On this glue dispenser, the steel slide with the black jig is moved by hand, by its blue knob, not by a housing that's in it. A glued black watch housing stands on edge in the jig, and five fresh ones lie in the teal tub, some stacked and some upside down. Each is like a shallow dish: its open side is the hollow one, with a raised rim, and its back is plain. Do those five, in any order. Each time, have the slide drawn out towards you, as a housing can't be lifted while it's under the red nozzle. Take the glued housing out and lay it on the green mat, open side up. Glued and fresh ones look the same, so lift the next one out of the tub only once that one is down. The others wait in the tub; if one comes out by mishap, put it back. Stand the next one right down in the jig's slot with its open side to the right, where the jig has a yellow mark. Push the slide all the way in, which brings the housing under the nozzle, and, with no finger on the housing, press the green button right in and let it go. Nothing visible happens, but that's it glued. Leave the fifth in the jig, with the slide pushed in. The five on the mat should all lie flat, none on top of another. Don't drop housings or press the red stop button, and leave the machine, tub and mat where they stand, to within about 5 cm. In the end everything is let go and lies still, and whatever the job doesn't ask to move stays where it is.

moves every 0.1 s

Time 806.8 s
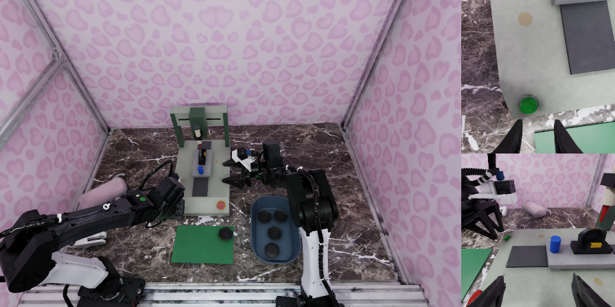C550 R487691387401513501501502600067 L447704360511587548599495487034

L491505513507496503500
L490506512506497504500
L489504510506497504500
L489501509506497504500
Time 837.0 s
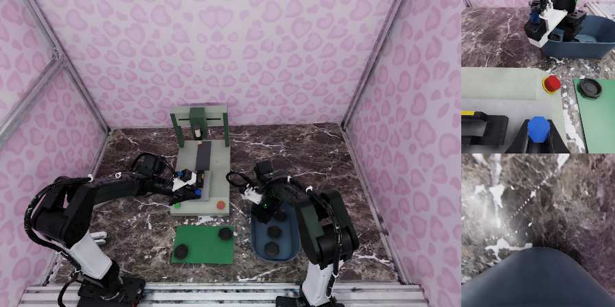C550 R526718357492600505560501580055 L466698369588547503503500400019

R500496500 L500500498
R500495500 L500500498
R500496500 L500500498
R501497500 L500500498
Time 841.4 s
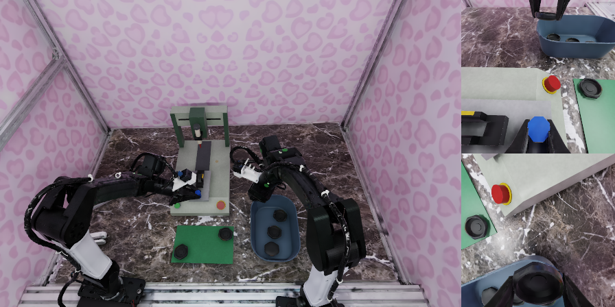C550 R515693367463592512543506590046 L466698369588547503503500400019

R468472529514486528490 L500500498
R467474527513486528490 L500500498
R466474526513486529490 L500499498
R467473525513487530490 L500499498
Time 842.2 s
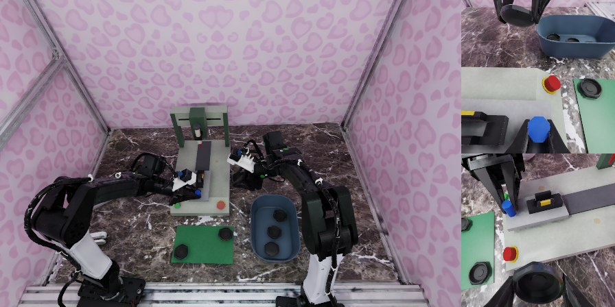C550 R498688378422562511521508597046 L466698369588547503503500400019

R470471517510489532490 L500500498
R471474514508489532490 L500500498
R472477512507490532490 L500500498
R470478510506490532490 L500500498
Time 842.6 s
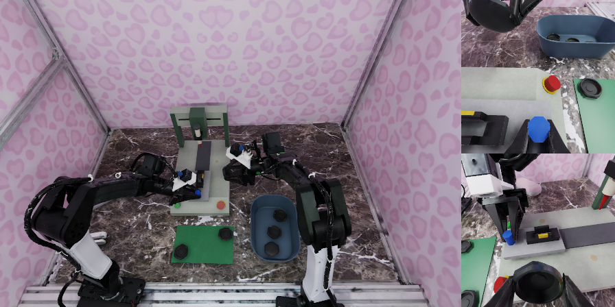C550 R490685383408538509512507599046 L466698369588547503503500400019

R469476511507490532490 L500499498
R461476510508490530490 L500500498
R458477507508491527490 L500500498
R466476504508492521490 L500500498
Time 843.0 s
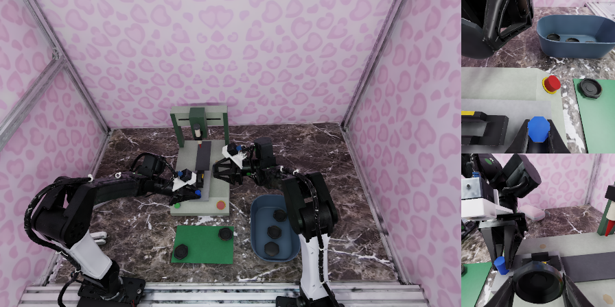C550 R479686387401514504505509599046 L466698369588547503503500400019

R472477502508495517490 L500499498
R478478501508497513490 L500500498
R481482501507498510490 L500499498
R483486502506499508490 L500500498
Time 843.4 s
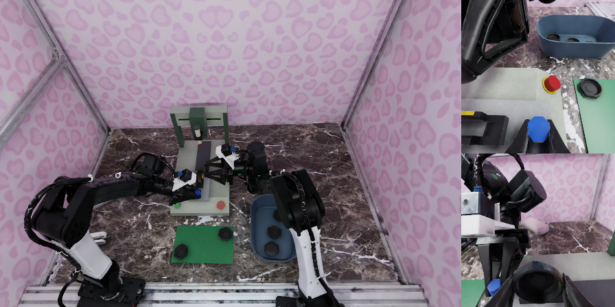C550 R471685386400503501501507600046 L466698369588547503503500400019

R487488504505500506490 L500500498
R489488506505501505490 L500500498
R491488506505501504490 L500499498
R490489506505501504490 L500500498
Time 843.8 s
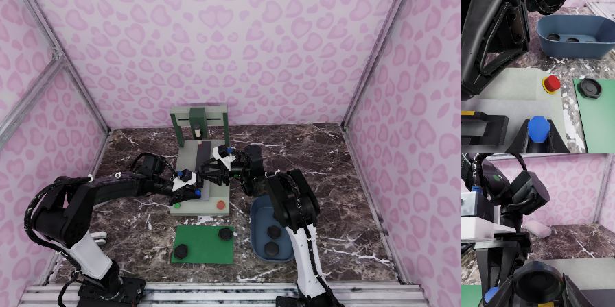C550 R468685386400500499499507600046 L466698369588547503503500400019

R490492506505501503490 L500499498
R490494506505502503490 L500500498
R492493506505502502490 L500500498
R494491506505502502490 L500500498
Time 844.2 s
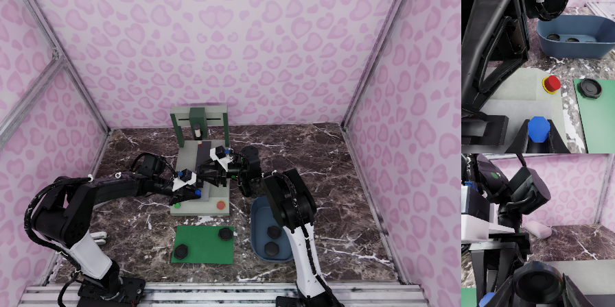C550 R466686386400500499499506600046 L466698369588547503503500400019

R497490506505502502490 L500499498
R498490506504501502490 L500500498
R498490506504501502490 L500500498
R498490506504501502490 L500500498
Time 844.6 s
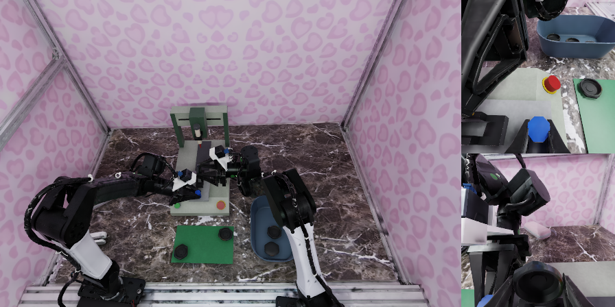C550 R465685386400499499499505600046 L466698369588547503503500400019

R498492505504501502490 L500500498
R499496502 L500500498
L500500498
L500500498
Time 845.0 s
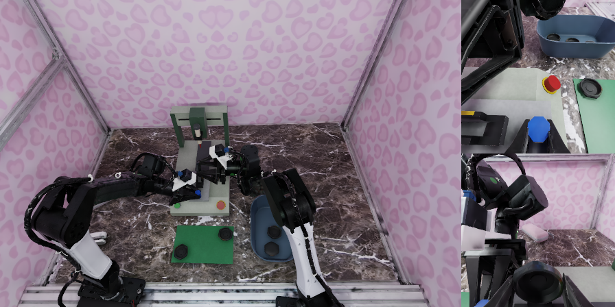C550 R465684387400498500500502600046 L466698369588547503503500400019

L500500498
L500499498
L500500498
L500500498
R499506500 L500499498
R498511501 L500500498
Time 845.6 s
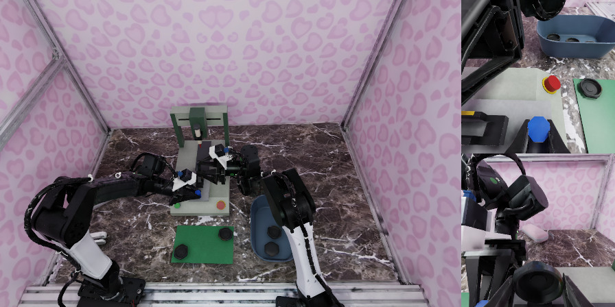C550 R465684387400498500500502600046 L466698369588547503503500400019

R498515501 L500500498
R498515501 L500500498
R499512500 L500500498
R500510500 L500499498
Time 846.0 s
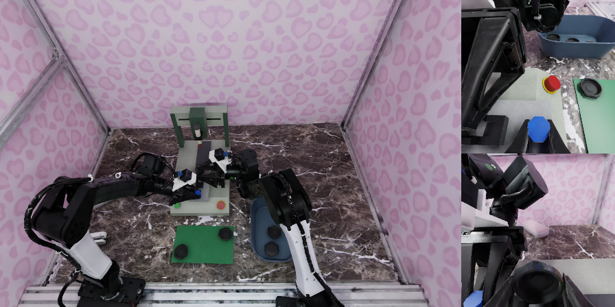C550 R464690387400498500500504600046 L466698369588547503503500400019

R500505500 L500499498
R500506500 L500500498
R500506500 L500500498
R500507500 L500499498
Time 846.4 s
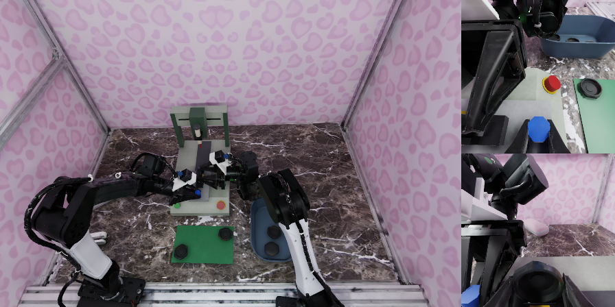C550 R464693387400498500500503600046 L466698369588547503503500400019

R500508500 L500500498
R500507500 L500500498
R500507500 L500500498
R500504500 L500500498
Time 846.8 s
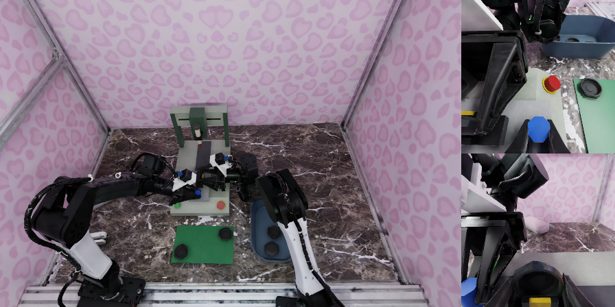C550 R464695387400498500500502600046 L466698369588547503503500400019

R500502501 L500500498
R500502501 L500499498
R500502501 L500500498
R500502500 L500500498
R500502500 L500500498
R500502500 L500500498
R500502500 L500500498
R500502500 L500500498
R500502500 L500500498
R500502500 L500500498
R500502500 L500500498
R500502500 L500499498
R500502500 L500499498
R500502500 L500500498
R500502500 L500500498
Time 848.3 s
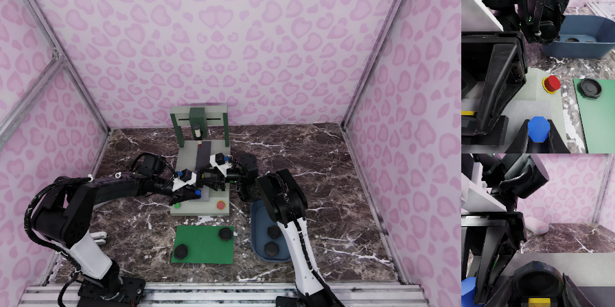C550 R464695387400497500500501600046 L466698369588547503503500400019

R500500500499500500522 L500500499
R500498500499500500522 L500500500
R511496500499500500516
R521491500
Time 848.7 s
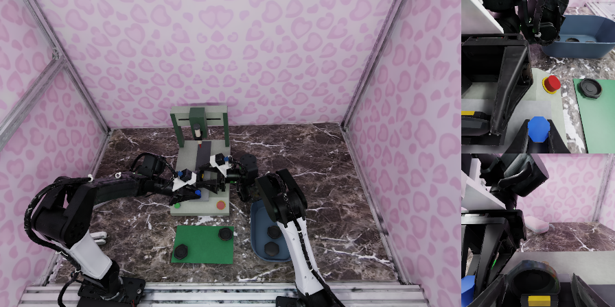C550 R464696387400498500500503600067 L466698369588547503503500400019

R535489499500500496500
R546487498500500493500
R542484497501500493500
R541478495504498492500 L500500510
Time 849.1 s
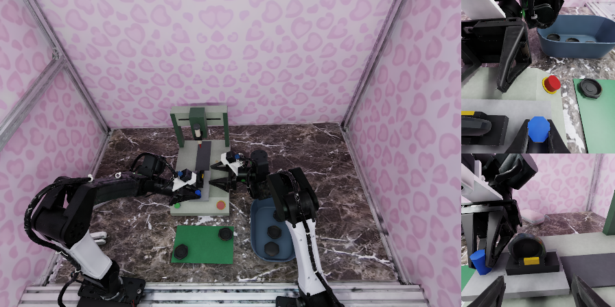C550 R476697390400504504504507600067 L466698369588547503503500400019

R541478491505497491500 L500500521
R537481488504496491500 L500500525
R526483488504496495500 L502500533
R514486490504496498500 L502500538
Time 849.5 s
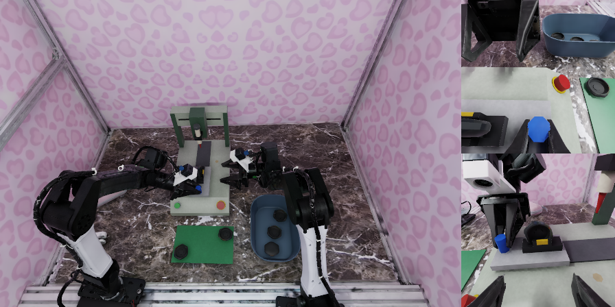C550 R486696390401514504505506600067 L466698375588548501501500400019

R506486490503496500500 L501500542
R503482491504496502500 L501500539
R503478494506497503500 L501500532
R502476495507497503500 L501500527
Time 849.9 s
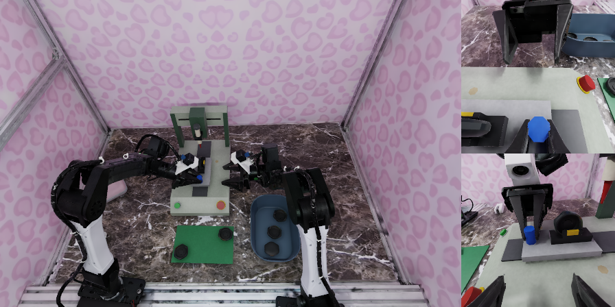C550 R487697388401515503504508600067 L466698386588548501501500400019

R502477496506497503500 L500500523
R502482496505498502500 L500500521
R501491497 L500500519
L501500518
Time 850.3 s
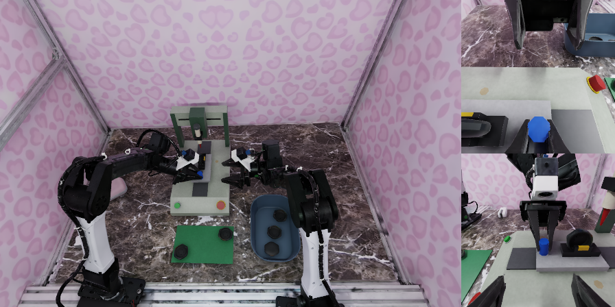C550 R487690387401513501501501600067 L466698390588548501501500400019

R500504500 L501500517
R500505500 L501500517
R500505500 L500500518
R501505500 L500500516
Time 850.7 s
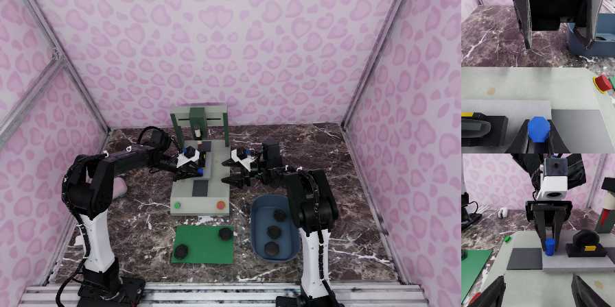C550 R487690387401513501501501600067 L466698393588548501501500400019

R501505500 L500500513
R500504500 L500500510
R500504500 L500500509
R500504500 L501500510
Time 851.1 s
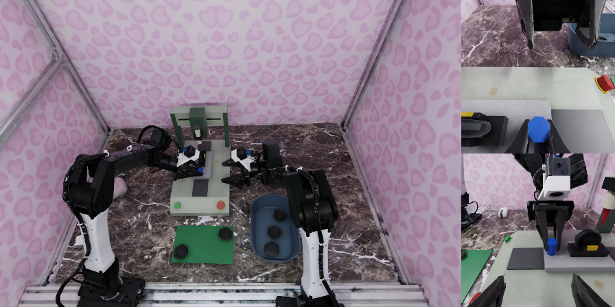C550 R487691387401513501501501600067 L466698394588548501501500400019

R500504500 L501500510
R500503501 L501500507
R500503501 L501500504
R500503501 L501500502
